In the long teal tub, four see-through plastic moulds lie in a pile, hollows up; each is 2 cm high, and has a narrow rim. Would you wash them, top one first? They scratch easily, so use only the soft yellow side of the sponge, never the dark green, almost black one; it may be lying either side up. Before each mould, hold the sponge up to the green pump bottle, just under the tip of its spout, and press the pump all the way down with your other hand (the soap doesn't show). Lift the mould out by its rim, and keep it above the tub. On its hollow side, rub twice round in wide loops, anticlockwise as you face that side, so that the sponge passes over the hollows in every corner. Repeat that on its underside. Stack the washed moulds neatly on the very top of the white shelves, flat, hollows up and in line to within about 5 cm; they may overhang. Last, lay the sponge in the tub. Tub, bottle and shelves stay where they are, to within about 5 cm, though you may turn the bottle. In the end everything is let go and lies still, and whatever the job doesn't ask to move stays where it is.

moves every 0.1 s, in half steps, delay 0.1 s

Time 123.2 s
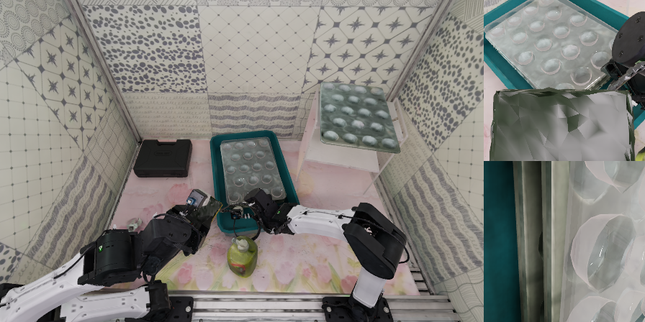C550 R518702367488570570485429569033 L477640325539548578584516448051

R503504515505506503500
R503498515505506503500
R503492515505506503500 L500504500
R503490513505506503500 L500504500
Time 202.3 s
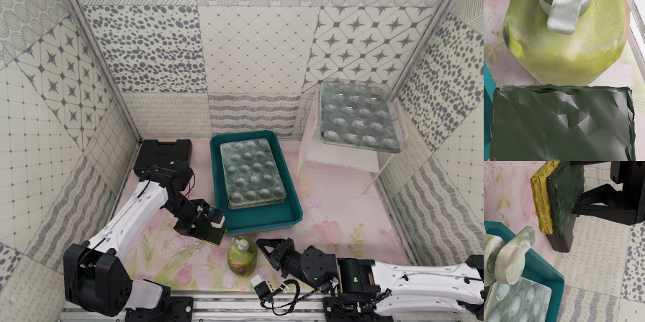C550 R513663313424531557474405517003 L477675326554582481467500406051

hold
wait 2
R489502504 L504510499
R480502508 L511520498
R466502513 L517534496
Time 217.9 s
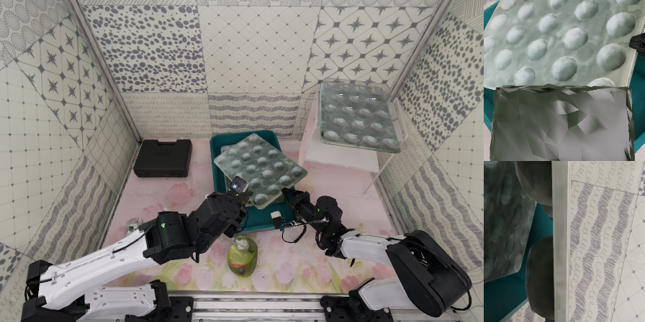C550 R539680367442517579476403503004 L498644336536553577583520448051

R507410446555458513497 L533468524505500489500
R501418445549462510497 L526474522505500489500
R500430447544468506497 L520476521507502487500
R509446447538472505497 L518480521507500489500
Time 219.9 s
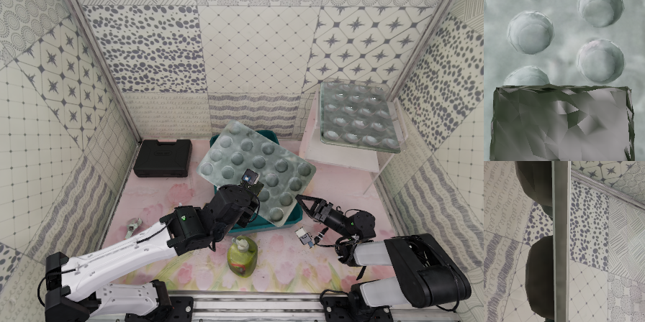C550 R546666352417485553489410457004 L505646344538549578584517449051

hold
hold
hold
hold
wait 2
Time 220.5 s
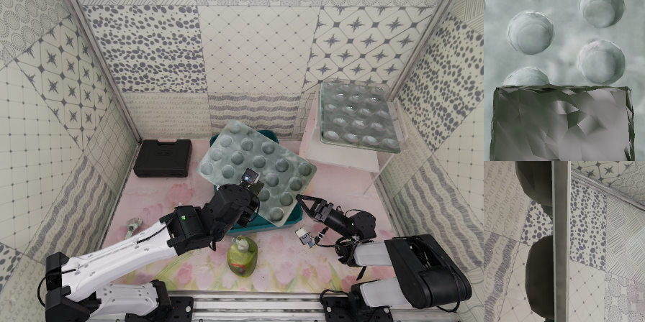C550 R546665352417484553489411456004 L505646344539549578584517448051

hold
hold
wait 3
L488498526
L475496554
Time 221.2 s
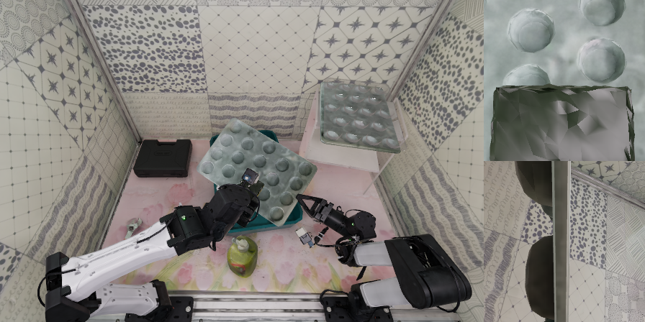C550 R546665352417484554489411456004 L505646344538549578584517448051

L472494565
L478490567
L484486566502510499500
L483478572503510497500
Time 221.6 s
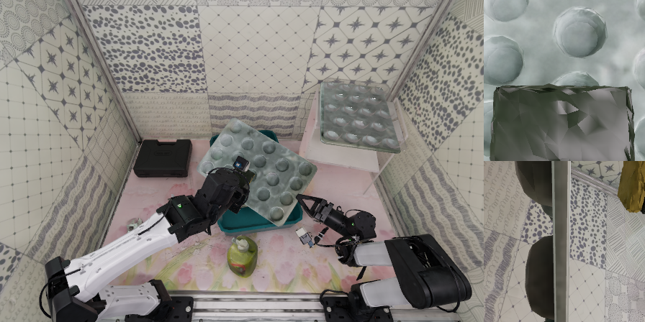C550 R546665352417484554489411456004 L498648355534551579586517452051

L484472574505512495500
L486472575506512493500
L484474574506512493500
L484482574505512495500
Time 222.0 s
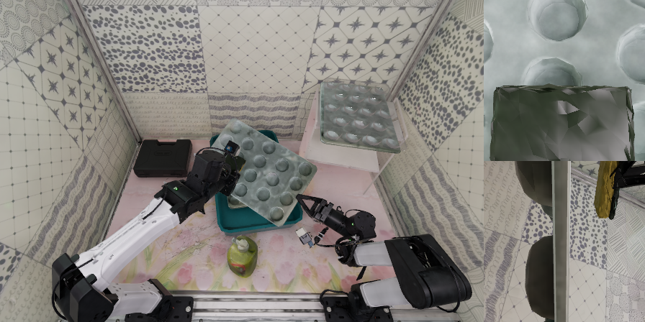C550 R546666352417484554489411457004 L492648369533552579586517453051

L483488574507512496500
L483492570507512496500
L481504563507512496500
L480514559510510494500
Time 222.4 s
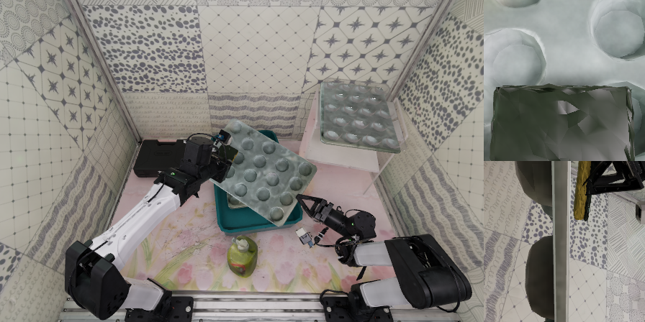C550 R546666352417484554489411457004 L485652381534553578586516452051

L490506543510510494500
L492518535507510496500
L490534533505508497500
L475544500502506499500
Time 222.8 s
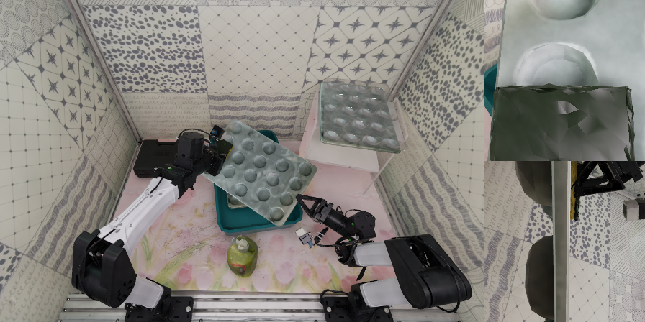C550 R546666353417485555488410458004 L482653389537550579585516450051

R499494498 L464550469
R499486498508498502497 L456546442
R499478498512498503497 L473534424
R500476500512500503497 L495534417
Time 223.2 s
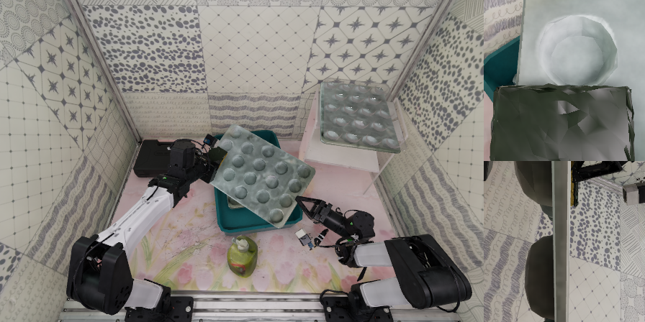C550 R546669353417488555488408462003 L476660385537549579585515450051

R500478500512500503498 L510526439
R500478500510500502498 L537522449
R500480500510500502498 L558518456
R500482500508500502498 L574522448
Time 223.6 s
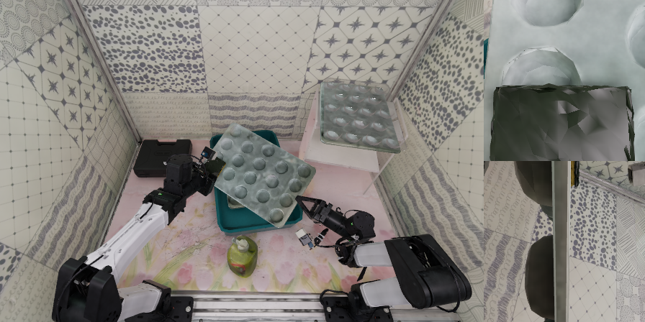C550 R546668353417487555488409460003 L477663376538548579584517449051

R500482500508498502498 L553522457
R500484498508498502498 L547522460494494499500
R499486498508498502498 L549524458494492499500
R497490493506498501498 L566526448494496501500
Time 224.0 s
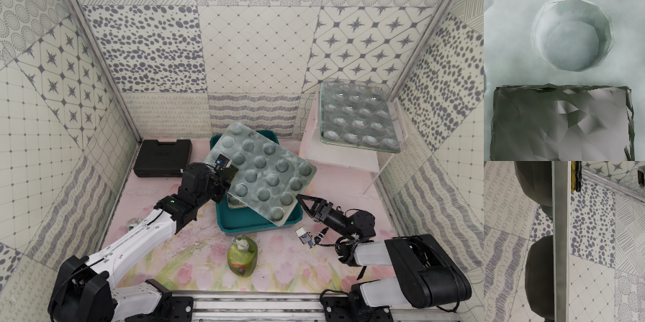C550 R547667353418487555488409460003 L488664370540547579583517448051

R499488494508498502498 L547524458494496501500
R499488494508498502498 L542524461496492501500
R499490496506498501498 L545530459496490501500
R499492496 L559534450496492501500
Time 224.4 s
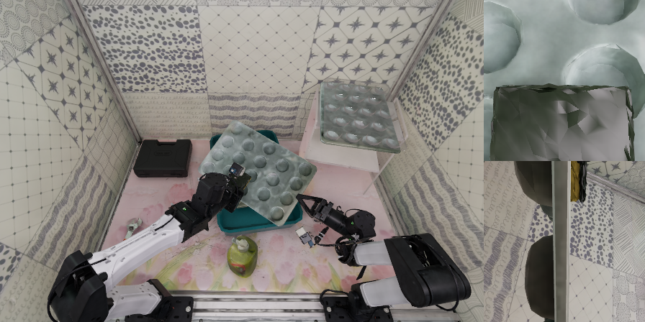C550 R546667353418486555488409459003 L498665363541547578583517447051

R501490496506500501498 L546532462494494501500
R501490496506500501498 L541532465495490503500
R501490496506500501498 L545532459495490503500
R501490496506500501498 L562532447495494503500
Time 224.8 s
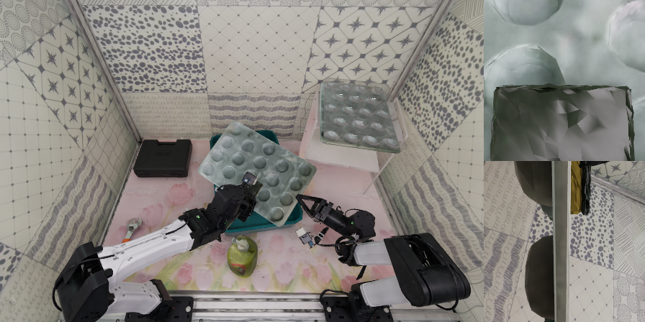C550 R546667353417486554488409460003 L507667356540546579583517447051

R501488496508500502498 L547528458493496503500
R501488496508500502498 L544526461493494503500
R501486496508500502498 L549528458495494503500
R501484494508500500498 L564528445495496503500
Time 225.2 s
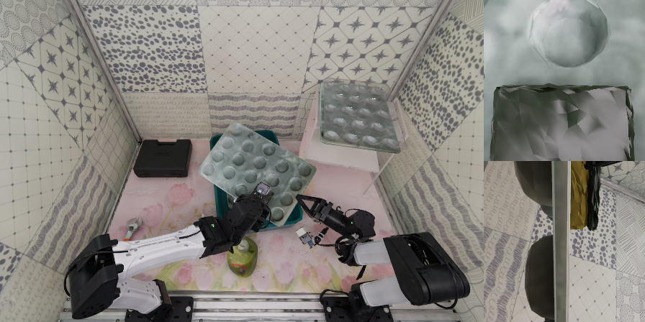C550 R546668353417487555488409460003 L516669350540546579584517448051

R501484494508500502498 L547526458495496503500
R501484496508500502498 L541518481495494503500
R501486496508500502498 L545510500495494505500
R499486496508500502498 L538494530495496505500
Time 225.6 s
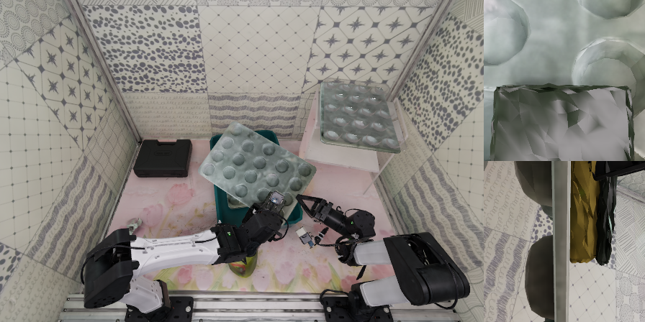C550 R547668354418487555488409460003 L525670345539546579584517449051

R496486491508498500498 L523484549
R494486490508496500498 L503486558495502505500
R496488491508498500498 L506482569497500505500
R496494493506496499498 L522486571496502509500
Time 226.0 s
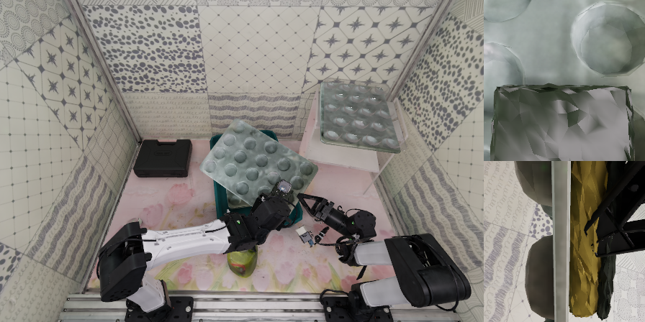C550 R547667354418486556488409459003 L531665352540545579585514449051

R496494493 L530496554495504511500
R497494493 L536498549495504511500
R497494495 L540500548495502513500
R497494495 L540498547495502511500
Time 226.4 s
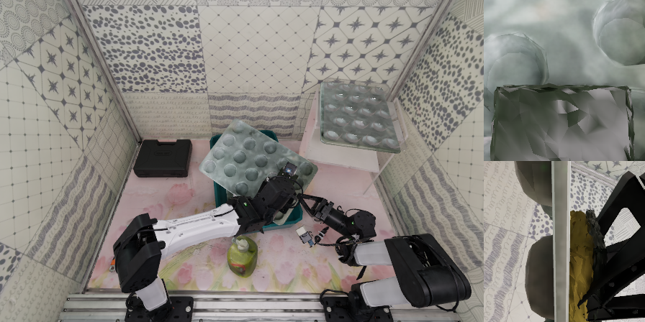C550 R547667354418486556488409459003 L536660362540545580585514449051

R497494495 L550504539493502511500
R499492496 L559510528493502513500
R499492498 L567510522493502511500
R500492498506502499497 L541514528493502511500
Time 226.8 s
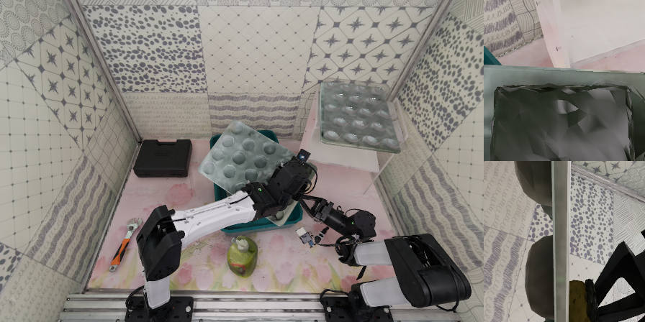C550 R547667353418486555489409459004 L546654370540544580585514449051

R500492498506502499497 L510516537493500513500
R502492500506502499497 L472518541493502513500
R504492501506502499497 L443514548493500511500
R504492501506504499497 L420516553493500511500
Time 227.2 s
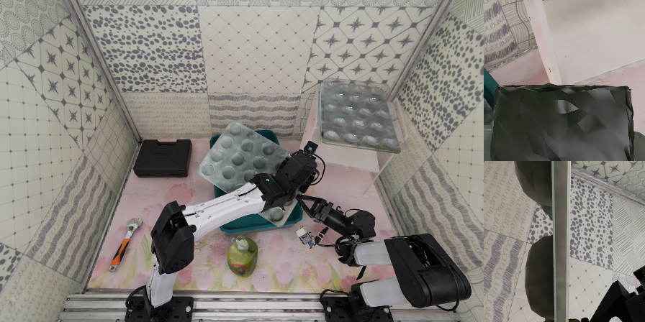C550 R546667353417486554489409460004 L549653375541545579584514448051

R504488501508504500497 L429514539495498511500
R506484501510504500497 L424512535495498511500
R506482501512504501497 L424512534495500511500
R506482501510504502497 L415510538495502511500
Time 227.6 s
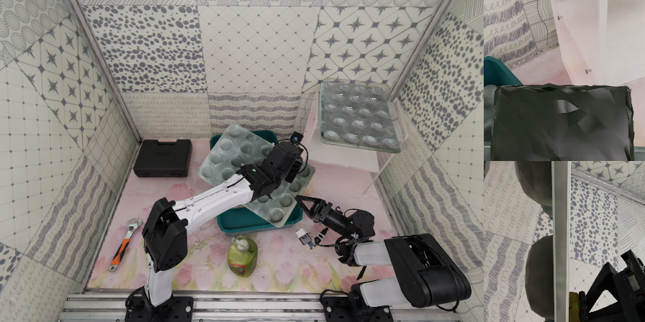C550 R546668353417488554489408461004 L540652383541546579585514448051

R506482501512504503497 L427510532496500509500
R504482499512504503497 L426510534496500509500
R504482499512504503498 L429512532496502509500
R504482499512502503498 L421506537496502509500
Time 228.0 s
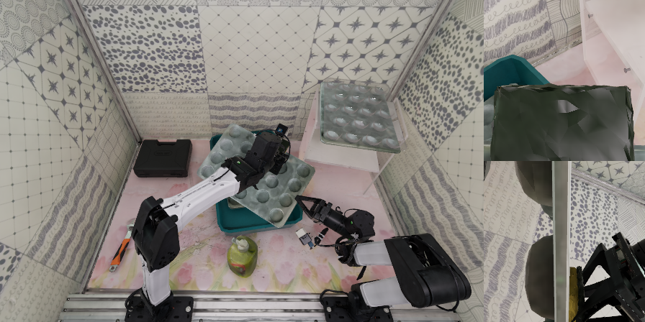C550 R546668353417488554488408462003 L529651390540547579585514449051

R504480499512502503498 L431504529498500508500
R502478499512502503498 L431504531498500508500
R501478496512500503498 L433504530496502507500
R501478496512500503498 L425498538496502507500
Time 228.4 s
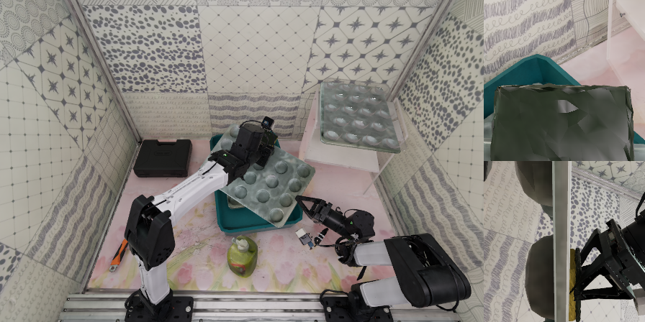C550 R546669353417488555488408462003 L519650397539547579585514449051

R501478496512500503498 L437498530497502505500
R499476494514500501498 L437494530497502505500
R501476494514500501498 L437492532497504505500
R501476494514500501498 L429488539497504505500
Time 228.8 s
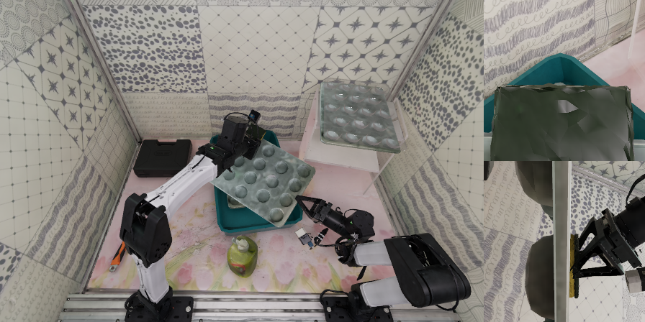C550 R546669353417488555488408463003 L509649403539547579585514449051

R501476494512500503498 L445492532497502505500
R499480494510498502498 L446510512497504505500
R501484496508498502498 L447528491495506505500
R501486496508498502498 L456532486493506504500
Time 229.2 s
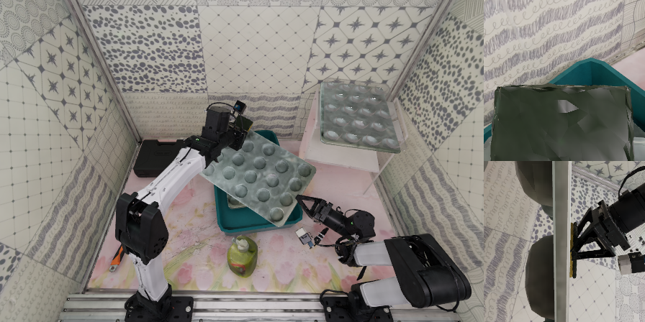C550 R546668353417487555488409460003 L498646409538546580586515450051

R499482496510500502498 L449530463495504505500
R500478498512500503498 L451530445
R502478499512502503498 L449538428
R502476499514502503498 L448538426
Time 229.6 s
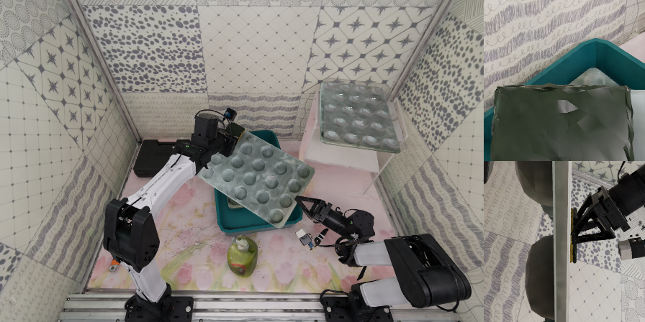C550 R546669353417489554488408462003 L490651404538548579585515450051

R502476499514502503498 L451538429
R502476499514502503498 L453536431
R502476499514502503498 L453538429
R502476499514502503498 L453538429
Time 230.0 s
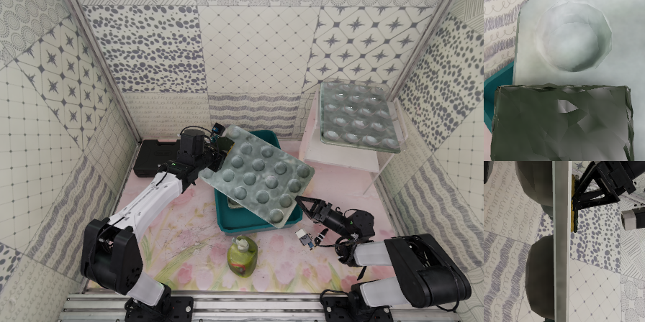C550 R546669353417489554488408462003 L481656393538548579585516450051

R502476499514502503498 L455538430
R502476499514502503498 L477538425
R502476499512502503498 L499536424
R502478499512502503498 L513530437
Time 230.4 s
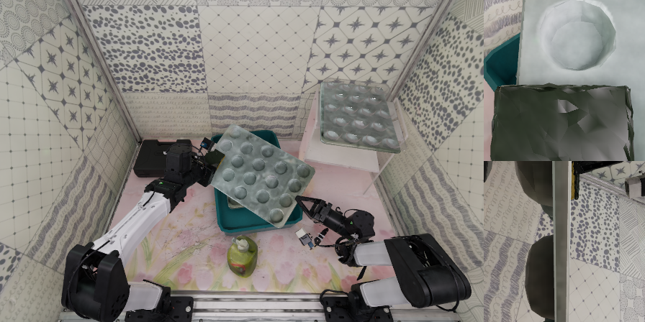C550 R546669353417488554488408462003 L474661382537548579585516450051

R502478499512500503498 L528522453
R501480496510500502498 L537518466
R499482496510498502498 L538518468
R497484493510498502498 L532518470
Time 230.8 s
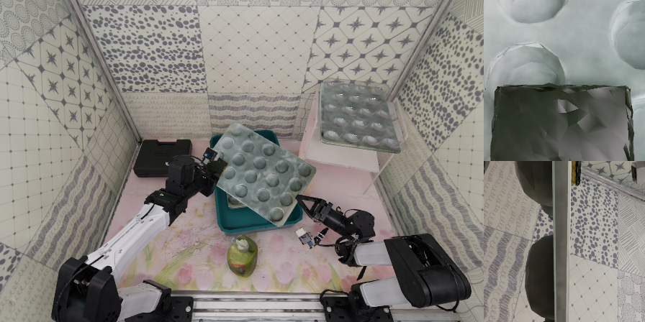C550 R546668353418487555488409461003 L478663376539547579584517448051

R497484493510496500498 L525516473494496499500
R497482493510496500498 L520514476494496499500
R497482493510498500498 L518512477
R498484491510496502498 L515514479
